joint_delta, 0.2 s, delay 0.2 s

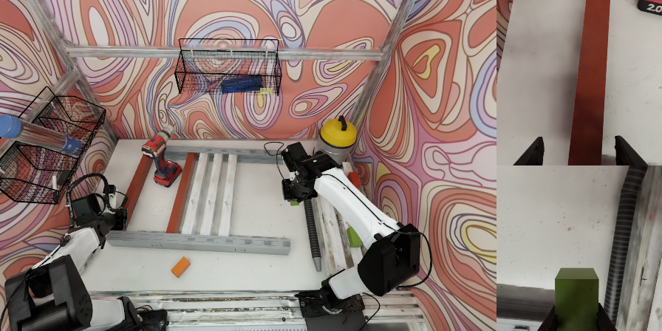R joints 19 83 76 -67 8 19, 297 -230 182, 30 -4 -95, -4 -100 3, 29. L joints 18 80 38 -5 6 21, 348 398 83, 67 10 -74, -3 -99 -16, 57. Camera -118 -16 872, 63 -8 -77, -12 -99 1

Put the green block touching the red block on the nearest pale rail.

R266606592567420295471 L500500500500500500501
